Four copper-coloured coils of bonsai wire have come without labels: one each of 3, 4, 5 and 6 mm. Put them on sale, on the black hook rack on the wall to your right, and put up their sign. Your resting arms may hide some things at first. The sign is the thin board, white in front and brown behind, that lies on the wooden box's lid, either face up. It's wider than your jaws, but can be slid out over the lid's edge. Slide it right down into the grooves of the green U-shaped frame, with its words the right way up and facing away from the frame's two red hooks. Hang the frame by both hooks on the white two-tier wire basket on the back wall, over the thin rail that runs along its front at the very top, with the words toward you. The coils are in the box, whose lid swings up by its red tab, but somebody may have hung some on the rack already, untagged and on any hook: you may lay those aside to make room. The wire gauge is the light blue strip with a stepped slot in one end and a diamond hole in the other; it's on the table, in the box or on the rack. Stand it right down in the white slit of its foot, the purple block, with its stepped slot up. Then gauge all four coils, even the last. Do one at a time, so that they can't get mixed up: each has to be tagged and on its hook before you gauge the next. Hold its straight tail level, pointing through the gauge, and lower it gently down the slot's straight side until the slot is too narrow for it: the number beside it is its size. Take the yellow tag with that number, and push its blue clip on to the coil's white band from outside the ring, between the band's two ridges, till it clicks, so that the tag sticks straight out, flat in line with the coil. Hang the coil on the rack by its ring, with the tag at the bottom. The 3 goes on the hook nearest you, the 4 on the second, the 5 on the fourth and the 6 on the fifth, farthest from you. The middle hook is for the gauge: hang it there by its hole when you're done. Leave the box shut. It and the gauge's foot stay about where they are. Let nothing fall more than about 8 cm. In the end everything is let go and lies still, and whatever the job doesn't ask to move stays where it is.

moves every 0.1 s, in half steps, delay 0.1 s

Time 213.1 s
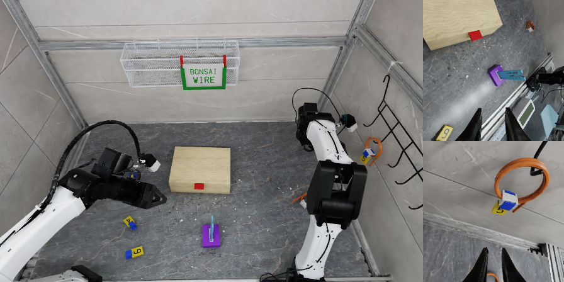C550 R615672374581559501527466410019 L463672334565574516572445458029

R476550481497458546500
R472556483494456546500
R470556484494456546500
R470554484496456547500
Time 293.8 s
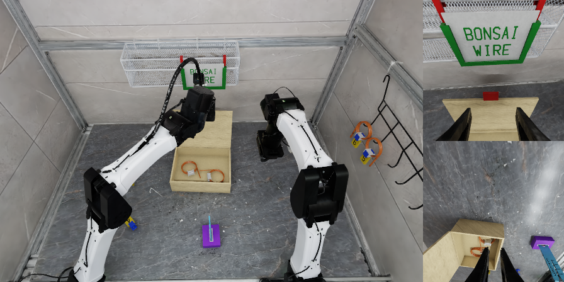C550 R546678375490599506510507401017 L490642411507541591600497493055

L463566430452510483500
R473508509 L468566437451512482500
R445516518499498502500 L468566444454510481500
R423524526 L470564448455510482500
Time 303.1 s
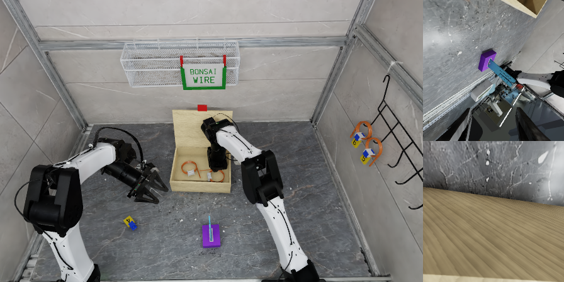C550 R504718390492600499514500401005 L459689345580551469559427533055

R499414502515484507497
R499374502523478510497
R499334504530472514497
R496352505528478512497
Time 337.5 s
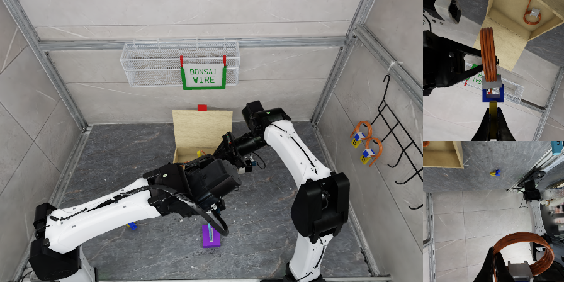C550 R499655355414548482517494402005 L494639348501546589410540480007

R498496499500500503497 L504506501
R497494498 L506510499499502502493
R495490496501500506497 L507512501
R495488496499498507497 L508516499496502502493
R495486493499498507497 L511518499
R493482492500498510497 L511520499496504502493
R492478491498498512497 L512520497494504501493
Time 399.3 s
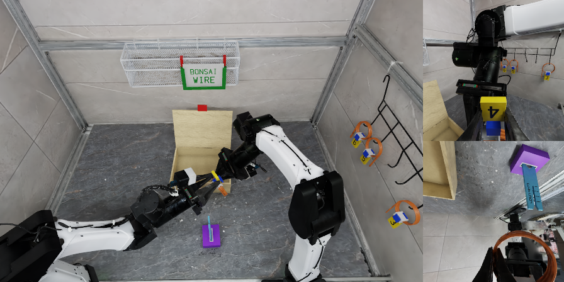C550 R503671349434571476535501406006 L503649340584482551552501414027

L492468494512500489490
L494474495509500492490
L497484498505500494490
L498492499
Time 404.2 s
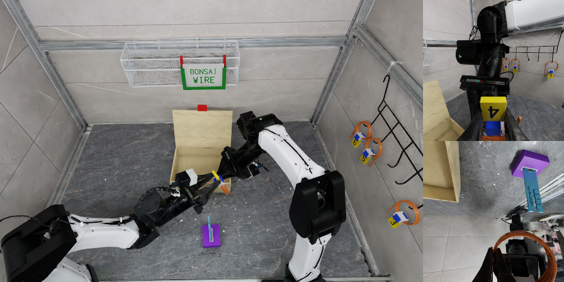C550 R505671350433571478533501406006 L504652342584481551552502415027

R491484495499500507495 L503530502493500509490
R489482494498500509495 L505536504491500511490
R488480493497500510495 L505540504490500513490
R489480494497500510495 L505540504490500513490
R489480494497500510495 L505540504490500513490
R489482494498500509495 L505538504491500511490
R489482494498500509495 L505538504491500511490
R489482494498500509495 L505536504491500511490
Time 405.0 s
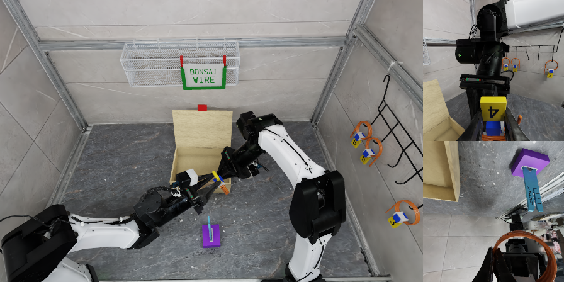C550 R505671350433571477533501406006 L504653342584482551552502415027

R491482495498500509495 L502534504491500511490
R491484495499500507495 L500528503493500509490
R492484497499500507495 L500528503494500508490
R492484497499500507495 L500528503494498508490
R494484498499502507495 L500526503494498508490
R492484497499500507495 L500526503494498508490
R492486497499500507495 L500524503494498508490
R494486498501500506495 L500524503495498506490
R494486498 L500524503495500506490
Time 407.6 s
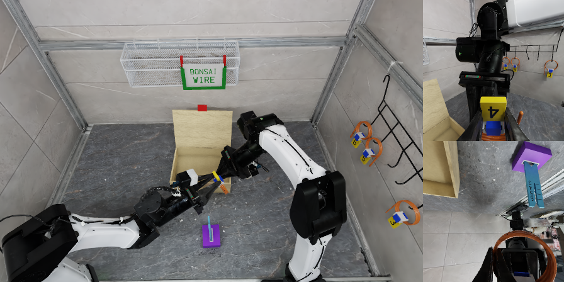C550 R504669350431568478532502405006 L504653342584482551552502415027

L503528502494498508490
L503530502493498509490
L503530502493498509490
L503530502494498511490
R503506502500500497495 L502524501495498509490
R505510504 L502518501496498505490
R506514505499502494495 L502514501
R506514505 L502508501498500503490
R506514505 L500502500500498500490
R506514505 L500496500
R506514505
R506514505
R506512505
R506512505
R505512504
R505512504
R503512502
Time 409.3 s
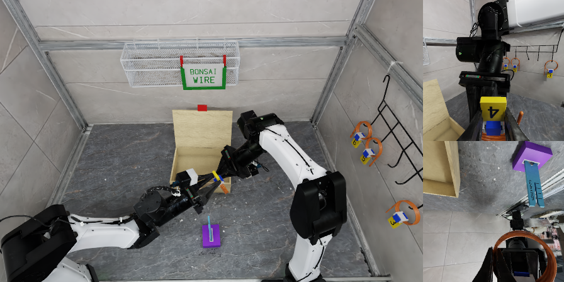C550 R504669350431568478532502405006 L504653342584482551552502415027

R503512502 L498498503
R503512502 L498498503
R505512504 L498498503
R505512504
R503510502 L498498503
R503510502
R503510502
R503510502
R502508501
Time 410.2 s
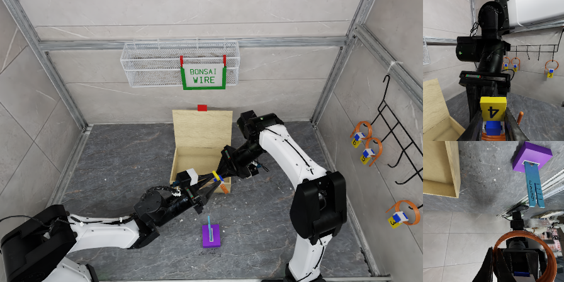C550 R504669350431569478532502405006 L504653342584483551552502415027

R502508501
R502508501
R502508501
R503506500
R501506498
R501506498
R500506500
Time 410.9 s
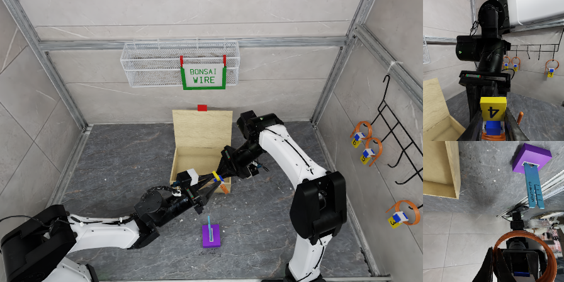C550 R504670350432569478532502405006 L504653342584483552552502415027

R500504500 L500496500
L500496500
L498494499
L498494499
L498496499502502497514
L498494499502502497510
L498494499502502497508
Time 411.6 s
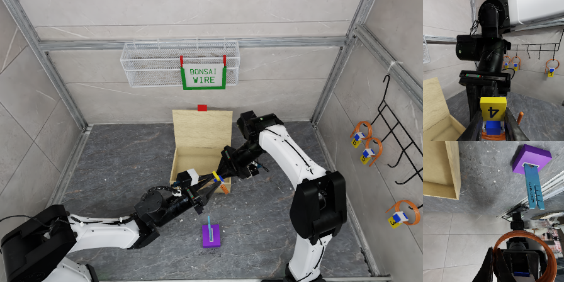C550 R504670350432570478531500405006 L504658343584489554554501416037

L501458493512504489500
L500444490514506486500
L500444490514506486500
L499444492514506486500
L499446492512504484500
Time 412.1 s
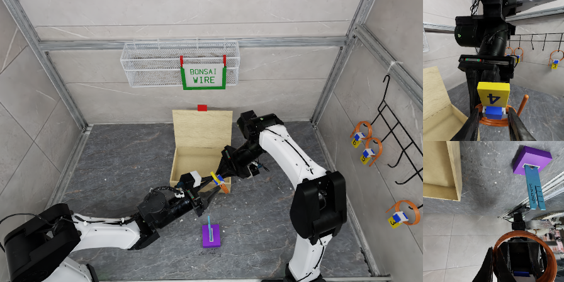C550 R505670351432570479530501405006 L504660344584491553554501416036

L482452481512502484500
L464464471510502487500
L442486457507502495500
L429516451
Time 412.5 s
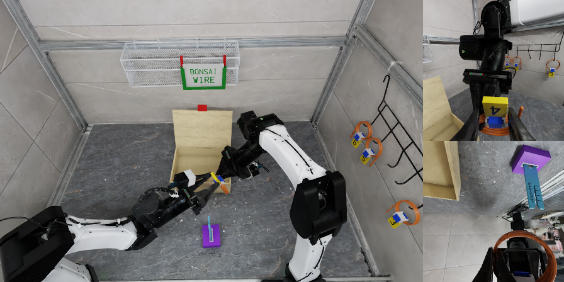C550 R504670350432570478531501405006 L500653340583482552553502415036

L434528455498502506500
R529514502505500491495 L461532469495506516500
R557526505508502481495 L485536480490510525500
R580536505511502473495 L500550487484512536500
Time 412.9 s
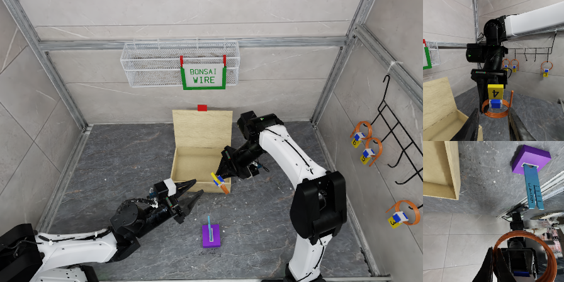C550 R506671350433570478532501405006 L490651335584480551552504415036

R597534506517504462495 L507566488481514546500
R604524504522504456495 L511568486479516552500
R585508499521502461495 L510564487480514545500
R589502497522502456495 L508570486477514551500
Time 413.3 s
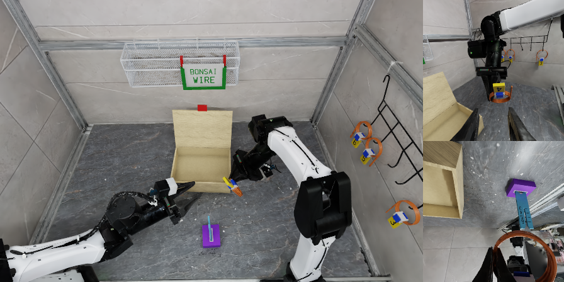C550 R519677351444581483529501404006 L491653333589496546547508412036

R597504497523504452495 L505578484477516555500
R607506498523506445495 L502574481476518560500
R612502500523506442495 L497572478474518561500
R611496501524506440495 L495576473473520563500
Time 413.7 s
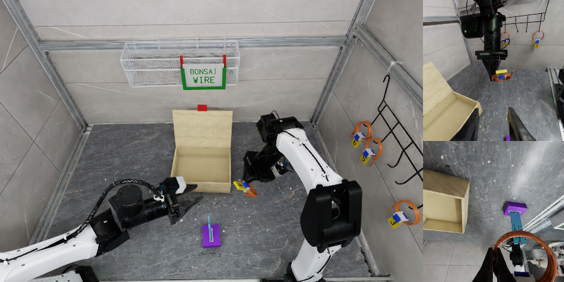C550 R531678351461592491528503404006 L492656332590518540539511408036

R613496503526508439495 L492582471472520564500
R612494500524508437495 L489586469472520564500
R613490503527510437495 L486592469471520566500
R612486507527510437495 L483590466471520566500
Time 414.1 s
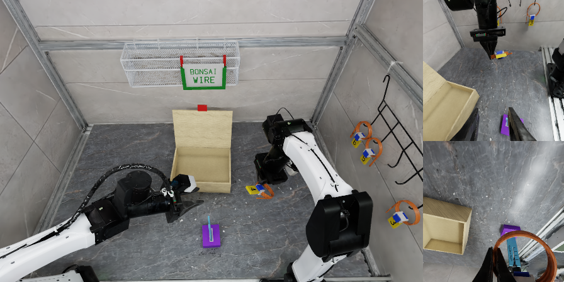C550 R543678350484599500527504404006 L493660331585542531528513405036

R612484510528510436495 L483584464471520566500
R613480513530510437495 L483580461472520564500
R611476514531512435495 L478578460472520564500
R613472515532512436495 L475578457472520564500
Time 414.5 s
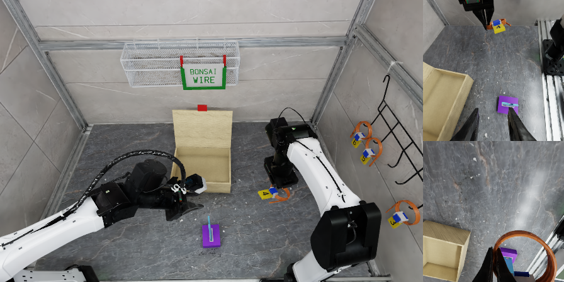C550 R556678349509599508527505404006 L493665329574564520518510402036

R612468517534512435495 L472574458473520566500
R610464519534512435495 L475574460477516558500
R610460519535512433495 L479576463479512549500
R608456519535512433495 L482578468483508538500
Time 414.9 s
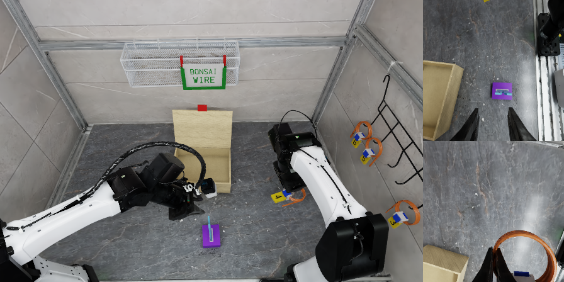C550 R568678349533593516526507404006 L493671327560579510508506401036

R608452519536512432495 L489574476486504527500
R606446518536512432495 L498566480489502520500
R605442519537512430495 L502568481492502517500
R603436518537512430495 L500564484490502515500
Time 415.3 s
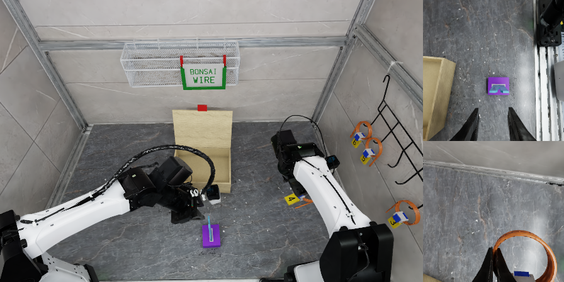C550 R580677349555580523526510404006 L494676325556583507506504400036

R600432518539512429495 L494556485490500515500
R597428516540512430495 L490544487492500514500
R594422513540512430495 L488538486492500514500
R590416512540514430495 L487540484492500514500
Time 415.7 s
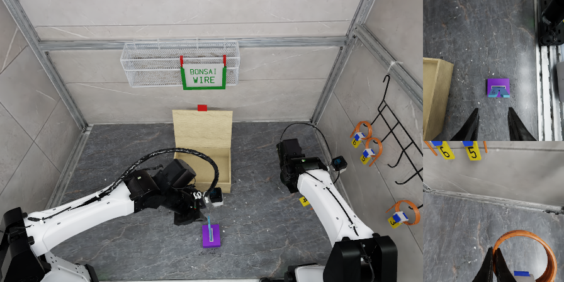C550 R592675349573561530529511405006 L495678326556583507506505400036

R586408514542516428495 L485540483490500515500
R580402512543516430495 L485538483490500513500
R576398507545518431495 L488526486493500509500
R569384503546518432495 L490514490495498506500
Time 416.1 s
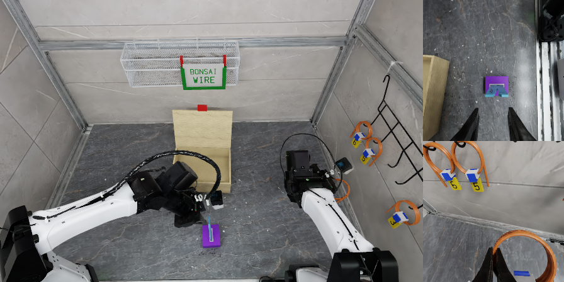C550 R602673351586537535534511407006 L494683324552585505505502400036

R562372498551520433495 L495504493
R547356492552520431495 L497502498
R538344481555522431495
R539364464548522443495
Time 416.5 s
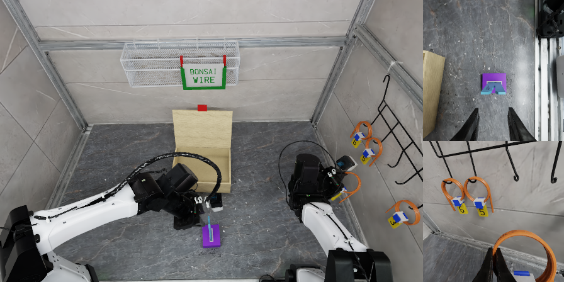C550 R608665354591513539538511408006 L494683323550586504506501400036

R543382445543522455495
R549400429540520468495
R545418431537516479495
R527434450533510488495
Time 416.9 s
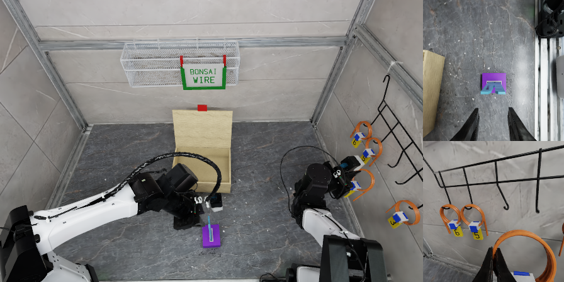C550 R615658349594495533533511406006 L494683323550586504506501400036

R520446465529504492495
R518460474525504494495
R520466478522504497495
R519470479522504497495
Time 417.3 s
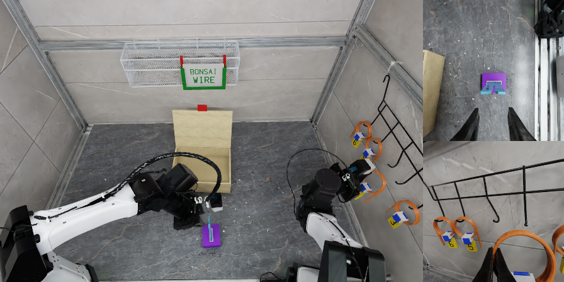C550 R618655346594492532533513406006 L494683323550586504506501400036

R519472482522504497495
R518472484522504497495
R517472485521504499495
R510472487521504499495
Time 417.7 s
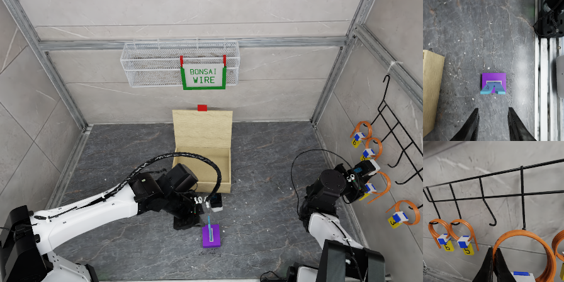C550 R620655346594491532533513407006 L493683323550586504506501400036

R507472488521504499495
R504470488522504497495
R504470485522504497495
R504470485521506499495
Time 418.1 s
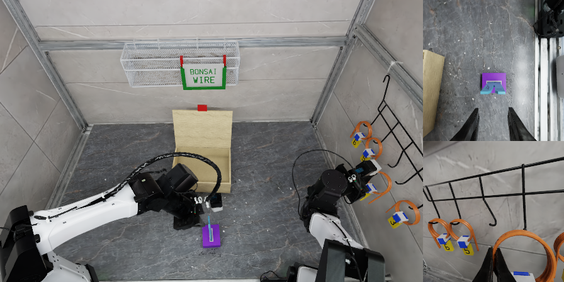C550 R621655346594492533534513407006 L494683323550586504506501400036

R504470485522506497495
R504470485521506499495
R504472485520506498495
R502478488514504498495
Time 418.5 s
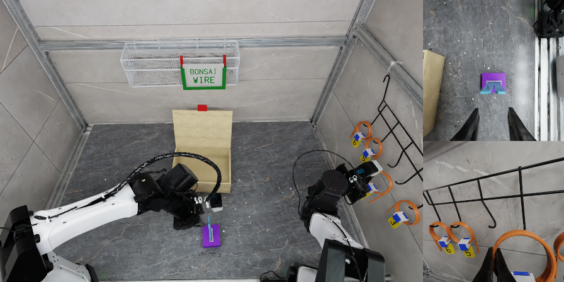C550 R621654345594490531533518407006 L494683323550586504506501400036

R501480493510504497495
R501486496506502499495
R500490497
R500494500
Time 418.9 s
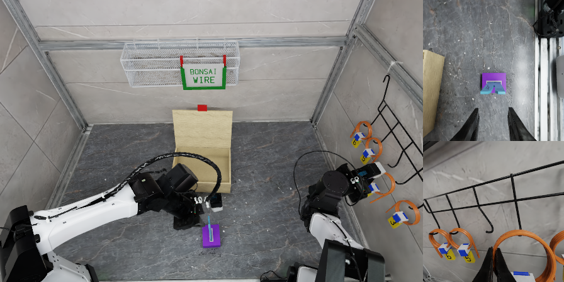C550 R621652344595488529531523408006 L493683323550586504506501400036

hold
R499504504
R499506504
R499506504
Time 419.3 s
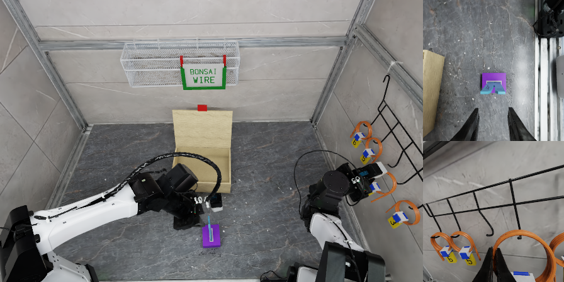C550 R621651344595487529531524408006 L493683323550586504506501400036

R499506504
R500506503
R500504503
hold
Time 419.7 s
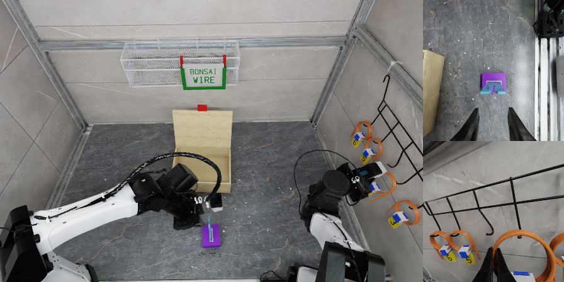C550 R621651344595488529531522408006 L493683323550586504506501400036

hold
hold
R518502504 L500498500500500500520
R535502505499502502495 L500498500500502500520
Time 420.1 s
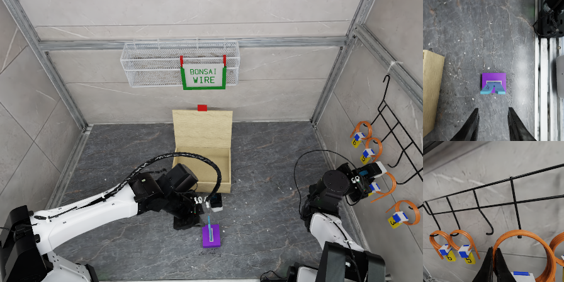C550 R622651344595488529531522408006 L493683323550586504506501400044

R549502506498502503495 L500498500500502500511
R551504510496500505495
R535506510 L506510499500502497500
R521510512 L509524502499502494500
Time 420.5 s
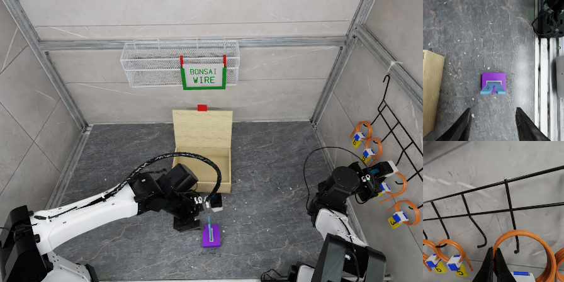C550 R630651343596490525527522406006 L494683323550586504506501400055

R511514512 L513534503501502493500
R508512509 L516538502500504490500
R505520507 L523530503500504490500
R502528504 L525526504500504490500
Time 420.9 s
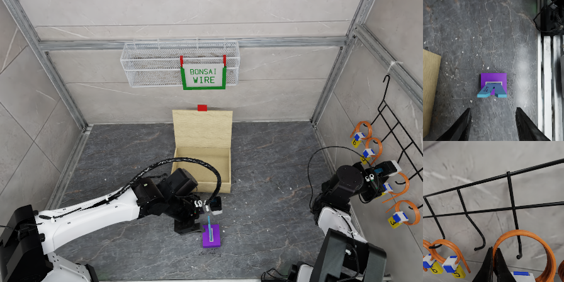C550 R631653344596492527528520406006 L494689323552585504506501400055

R502534501 L525522504499502492500
R500536497 L522520502
R498534493 L518518499
R498520493 L517518501
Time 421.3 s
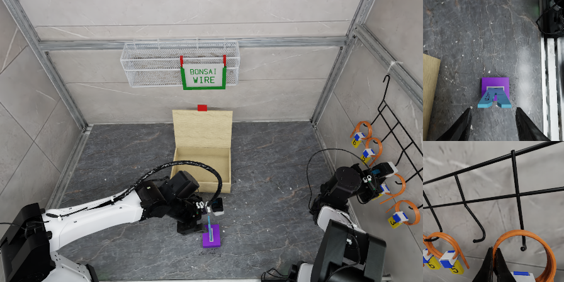C550 R632658346596493528528519406006 L496691325554584505505502400055

R496510492507500498495 L517522498
R497506490 L515522497
R497508490 L515522494
R498512493 L515522494
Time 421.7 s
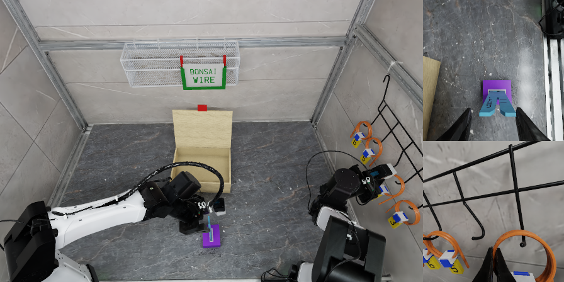C550 R632657346596491527529521407006 L498693325555584505505503400055

R498512493 L515520494
R498510493 L512518494
R499504494 L509514495
L507512495
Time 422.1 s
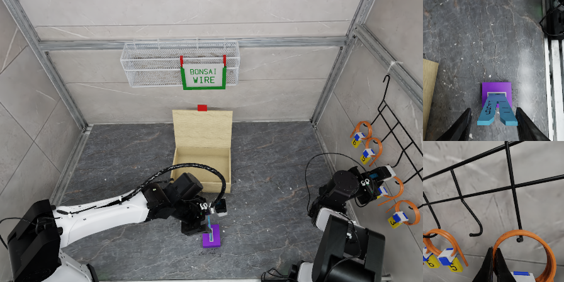C550 R631659345596491527529522407006 L499694325555583505505503400055

L505512494
L503510492
L504506495
L502500497
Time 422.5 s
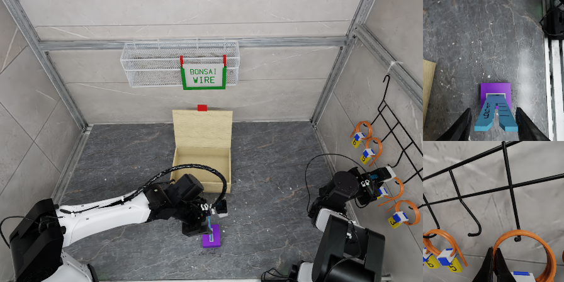C550 R632659345596491527529522407006 L499696325555584504505501400055

hold
hold
hold
R500502500497500500514 L500500500502500501460
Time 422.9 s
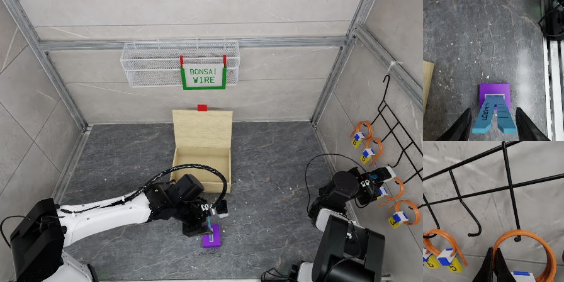C550 R632659345596491527529522407006 L499696324555583503505501400055

R500500500497500500511 L500500500502500501460
R500502500497500500509 L500500500502500501462
L499498502502500501463
L499498502502500501463
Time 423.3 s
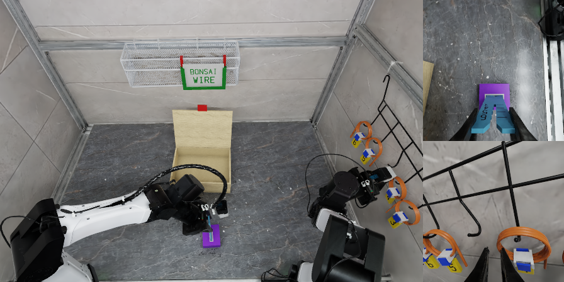C550 R632659345596491527529522407017 L499696324555583503505501400037

L499500502
L499500502
hold
hold
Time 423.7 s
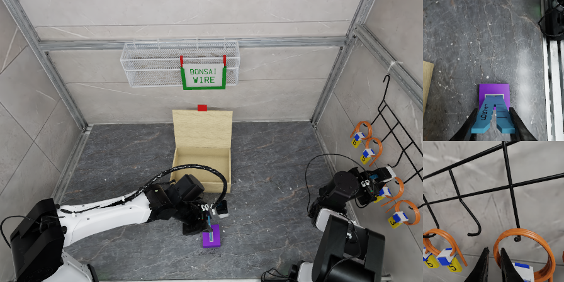C550 R632659345596491527529522407017 L499696324555584503505501400037

hold
R487496500
R474494500
R463492499 L499494502
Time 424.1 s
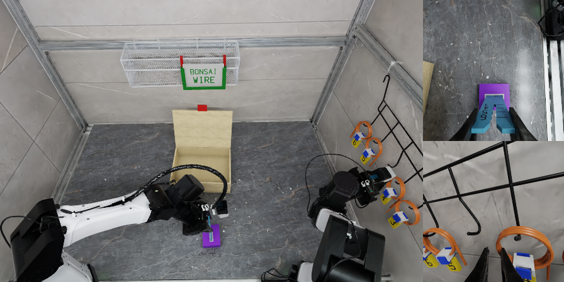C550 R631659345596491528529521407017 L499696324555584503505501400037

R457490496 L499488502502500497490
R442488492 L499484502
R429488490 L500480503
R420488488499506502500 L499476502504500495490
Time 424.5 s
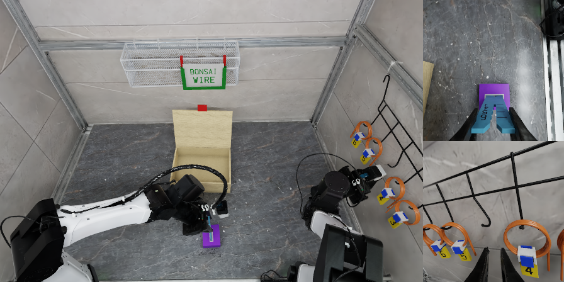C550 R621657346595490531532522408017 L499696324555584503505501400037

R448492485499510502500 L499476502504500495490
R479496481499512502500 L500468503505500494490
R499500482499512502500 L500460503507500491490
R503500487500508500500 L499452502507500488490
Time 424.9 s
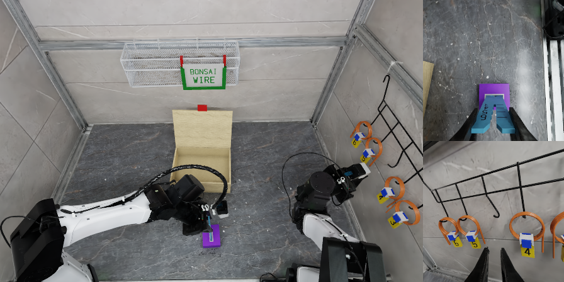C550 R614656345595491530531521407017 L499695324555584504505501400037

R500498490 L500446503508500486490
R501498493 L500440503505500491490
R501498496 L502438504504500495490
L503436505501500498490
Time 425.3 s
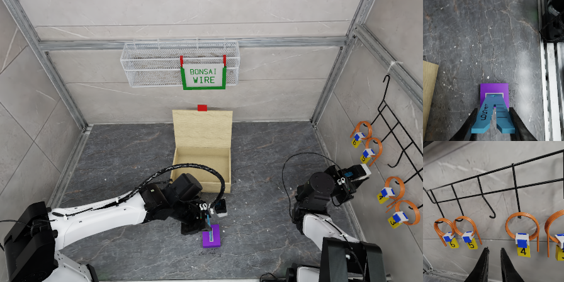C550 R614656344596491528529521407017 L499691324556583505505502400037

L502442504
L498454499497500500490
L495466496
L495466496496500502490
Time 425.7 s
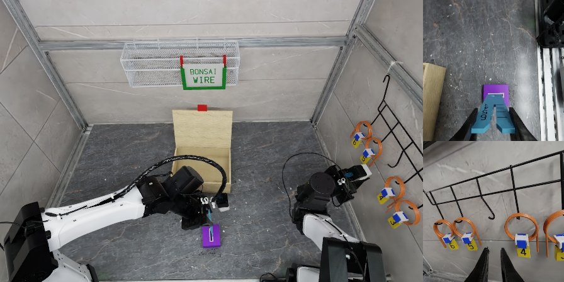C550 R614656344596490527529522407017 L500684325556583505505502400037

L497468498
L498468499498500503490
L500476500
L500484500
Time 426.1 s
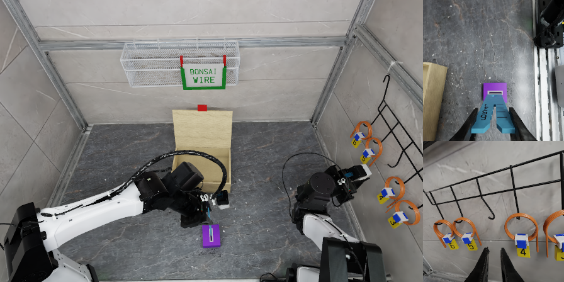C550 R614656344596490527529522407017 L499680324555584504505502400037

L498494499
hold
L502494501
L503494502
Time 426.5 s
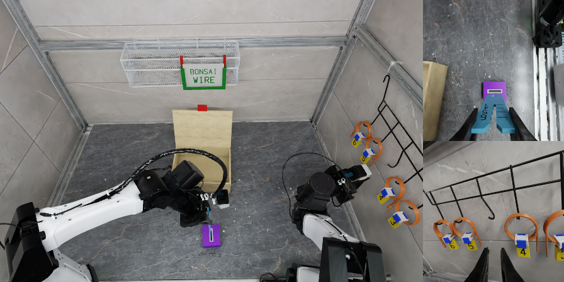C550 R614656344596490527529522407017 L499680324553584504505501400037

L504494501
L504494501
L503494500
L503496500
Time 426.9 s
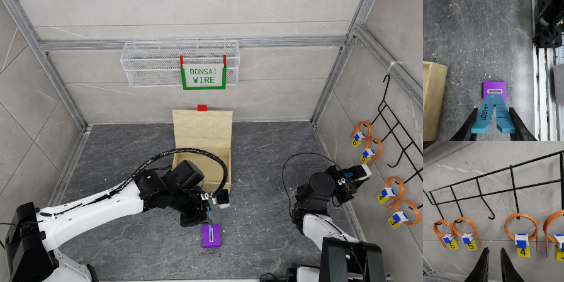C550 R614656344596490527529522407017 L499680324554584504505501400037

hold
hold
hold
R473500505496494515539 L502492507505500491490
R447500506491490531539 L503486512507500485490
